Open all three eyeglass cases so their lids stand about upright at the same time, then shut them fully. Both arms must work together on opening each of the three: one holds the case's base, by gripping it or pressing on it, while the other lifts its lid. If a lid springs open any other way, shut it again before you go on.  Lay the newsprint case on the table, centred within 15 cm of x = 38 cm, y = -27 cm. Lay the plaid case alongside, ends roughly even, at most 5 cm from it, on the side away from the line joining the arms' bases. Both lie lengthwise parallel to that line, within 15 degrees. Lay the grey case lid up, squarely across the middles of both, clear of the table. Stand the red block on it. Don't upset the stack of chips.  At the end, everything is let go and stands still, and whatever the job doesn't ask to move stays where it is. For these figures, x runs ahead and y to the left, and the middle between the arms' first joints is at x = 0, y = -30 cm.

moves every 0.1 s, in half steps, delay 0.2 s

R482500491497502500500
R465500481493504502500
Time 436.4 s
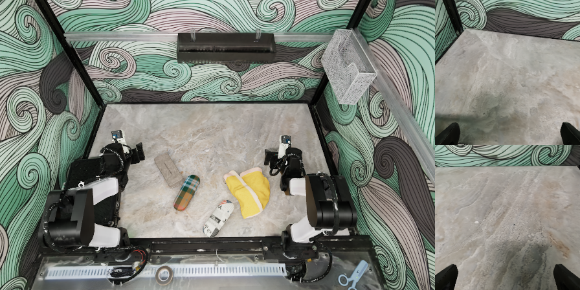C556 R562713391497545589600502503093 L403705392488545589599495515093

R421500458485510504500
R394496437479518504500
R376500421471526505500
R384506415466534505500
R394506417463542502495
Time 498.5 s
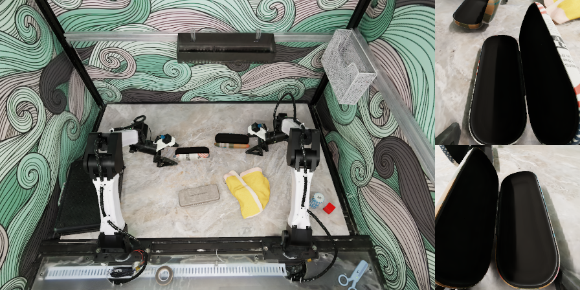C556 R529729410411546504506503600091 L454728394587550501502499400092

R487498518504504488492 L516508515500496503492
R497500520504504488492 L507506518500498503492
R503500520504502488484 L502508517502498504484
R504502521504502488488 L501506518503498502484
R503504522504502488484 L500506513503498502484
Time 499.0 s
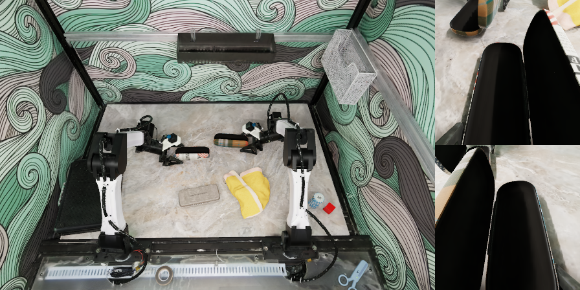C556 R524729412412546505507503600080 L457729395587549502503498400080

R503508522504500491491 L501508508502500504490
R503506520503500492493 L500508507502500504494
R502504517505500494500 L501508506
R503504512503500492500 L499508504
R503504512505500494500 L499506504
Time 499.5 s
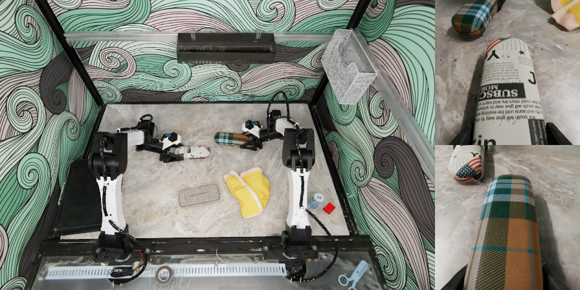C556 R524729414412548505508503600063 L457729396587549502504498400063

R503504512505500494500 L501506506
R503504512505500494500 L502504504
R503504510505500494492 L500502503502500501492
R503504510505500494492 L500500503502500501492
R502504507504500495484 L500498503502500501484
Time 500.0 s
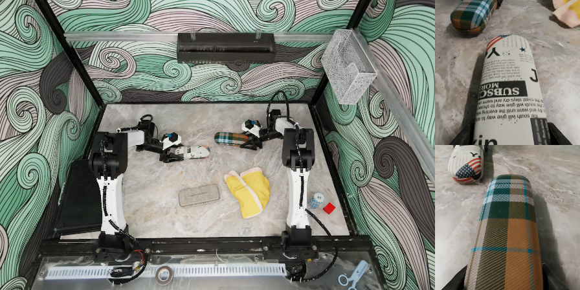C556 R524729414413548505508503600060 L457730396586550502504498400060

R502504507504500495492 L500500503502500501492
R504504505504500495492 L500500503502500501492
R504488505502500497492 L500482503502500501492
R502470504 L502464501
R473464502502498497490 L529460495
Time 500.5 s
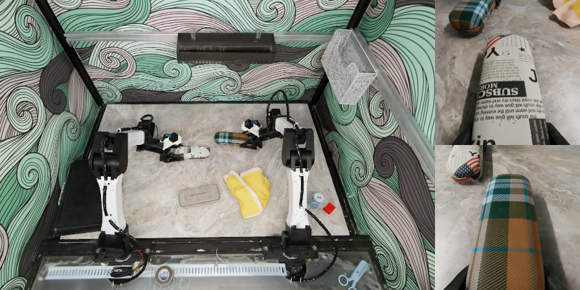C556 R524729415413549505507503600060 L457730397586551502504498400060

R443462499503496500490 L558456486501502498490
R412460496502492501490 L587458478
R390458492502490501490 L602460472504504495490
R383454492502490504490 L587466481505502494490
R391452498502492507490 L566472492508500493490
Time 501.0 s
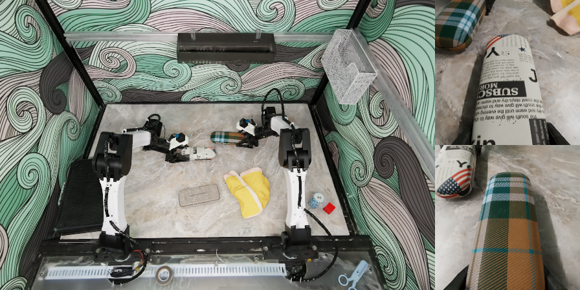C556 R515729415415553502504502600060 L469729393585553498501496400060

R428458503503496510490 L535474504508496493490
R460466507503498510490 L512474507506496495490
R484470508502500511490 L501472508505496494490
R500470510500502513490 L501472506505498494490
R500468507502502514490 L499472504506498495490
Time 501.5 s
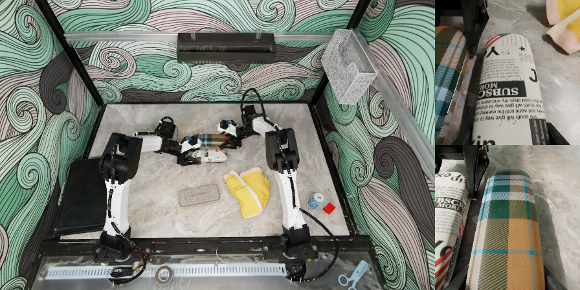C556 R499728413417556498499502600060 L477729391585553498500496400060

R500468507502502514490 L500472503506500495490
R499468504500500513490 L500472503506500495490
R500470500499500514490 L499472502505500494490
R498470499500498513490 L500474503506500495490
R497472498500498513490 L502478504504500495490
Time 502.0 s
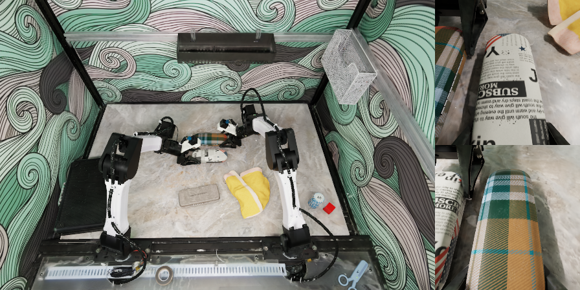C556 R500728414417556500500501600060 L477729391585553499501496400060

R494474495499496512490 L504486501
R492476494501496508490 L501494498
R494482495
R497486498 L502498497
R498488499 L502498497
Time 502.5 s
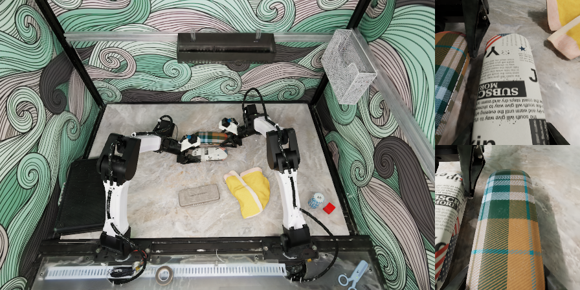C556 R500726414414551499500502600060 L477726392585552500501498400060

R500490500
R500490500
R499490502
R499490502
R500492503
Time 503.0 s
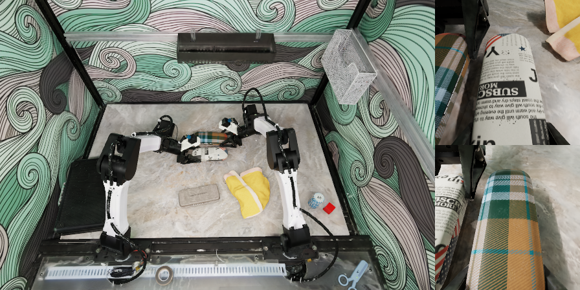C556 R500726414414551498499503600060 L478726392586551500501498400060

R500492503
R500496503
hold
hold
hold
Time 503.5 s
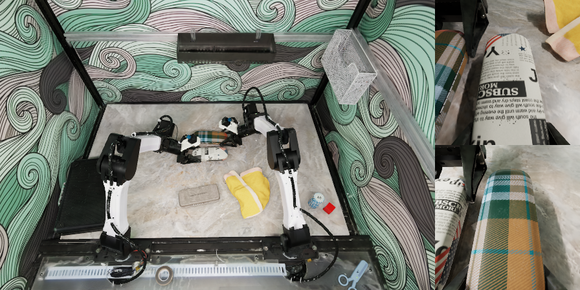C556 R500725414414550498499502600060 L478726392586551500501498400060

hold
R500512503498496499490 L499512502500504500490
R499522504498492499490 L500520503500508500490
R499530504498492499490 L500526503500506500490
R501552496494494498490 L500532503
R503570482486498499490 L497534498
R502566484484498498490 L497530498
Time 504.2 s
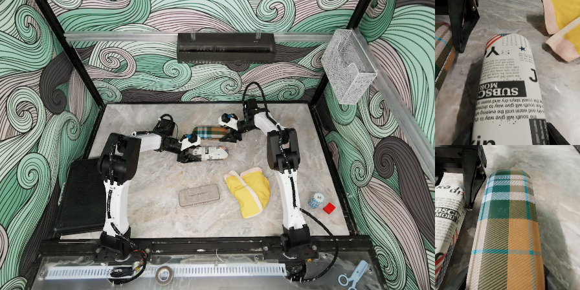C556 R499720417413550499496494600060 L478726392586550499499499400060

R502560487486500499490 L498526499
R501556488488500499490 L498524499
R502552491488500499519 L498524499499502502519
R502552491488500499519 L498524499499502502519
R503548490488500499513 L497522500499502502514
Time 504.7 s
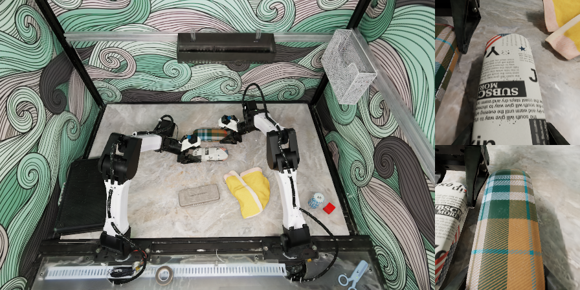C556 R499722416414550498495497600064 L478727392586550498498499400064

R503540492492500497500 L496520502
R502522497 L495514504
R503508500 L496508502
R513486500 L486488502
R521470499 L476470502
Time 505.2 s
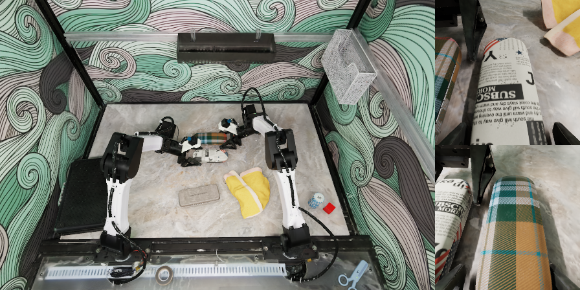C556 R499728414413550495495501600077 L478729392587549496496499400078

R534440501 L462442501
R546408502 L453412499
R569390485502508494500 L461398463500494513505
R589384459501516486500 L471396425502492524505
R613402420498526476500 L491434370497486543500
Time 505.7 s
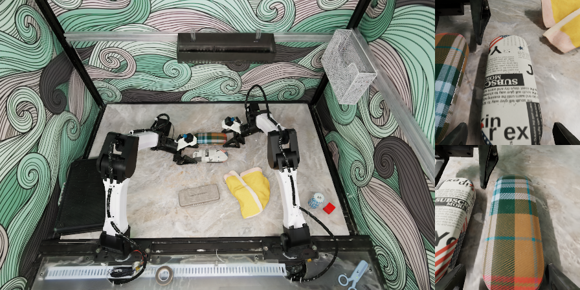C556 R507722413414551496497504600077 L471719391586552499499499400081

R627422408501532466500 L505476338491482558500
R635450402503538460500 L513512321486476568500
R640472408501540456500 L507524329488470572500
R642484409501542453493 L493524357494464568505
R643484408499544452493 L483522380496462565505
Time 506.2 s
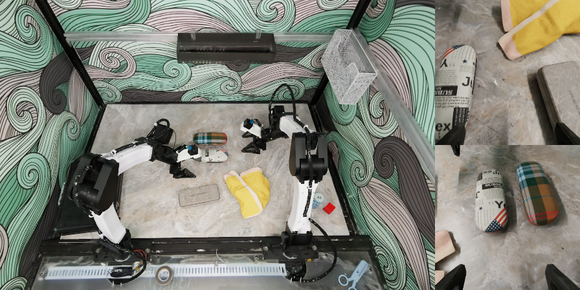C556 R530711394423563508516508598077 L475712360568573499502497400082

R644484403497544450493 L476520419499464552500
R646484400496544452500 L470522447497466540500
R647486396493542452495 L465518476499472527500
R647492386488542453500 L469512491501478518500
R645494379488540453495 L475506496503486512500
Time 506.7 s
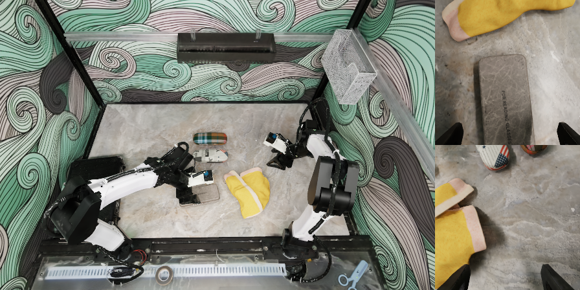C556 R558708375446580527546501589067 L477715343546589504514497401086

R641494374485538454500 L482502494504490508500
R639494370485538454495 L485500494502494507500
R638492368484536455500 L485500494504494505500
R636496367481534455495 L489498494502496504500
R633498368481532455500 L492500497
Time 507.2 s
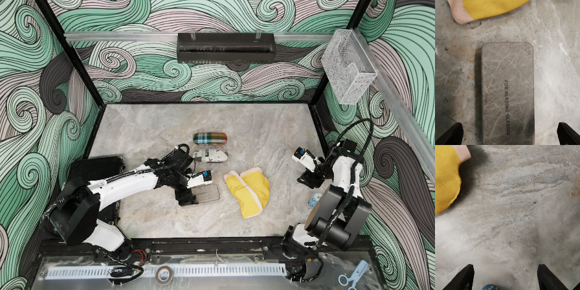C556 R587706353478591535571490570060 L475715342542591506519498402086

R616502380480528460500
R599502392482522464500
R570500425486512472500
R549498449490506477500
R527496471492502481500
